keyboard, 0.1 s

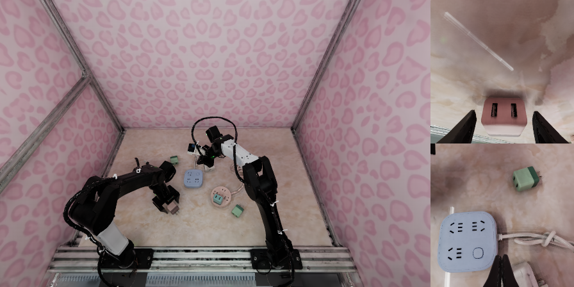R -92 804 538, -64 77 4, 7 1 100, 0. L -217 868 328, 22 95 -21, 69 1 73, 64. Camera 891, -1 77 64, 100 1 0

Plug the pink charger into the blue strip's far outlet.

L> x40
